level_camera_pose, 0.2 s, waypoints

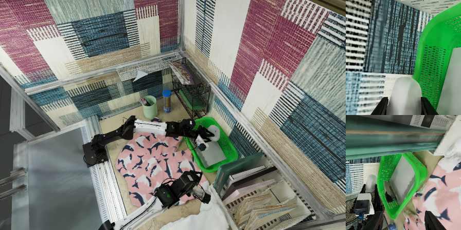R 124 919 296, 63 59 51, -35 80 -50, 52. L 225 957 552, 95 31 -4, -31 91 -28, 40. Camera 1152, 0 80 60, 100 0 0
R531730324563559551465580450052 L556739388595531496469591472040

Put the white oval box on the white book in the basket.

R531730324563559551465579450053 L558753387592539494461588473029
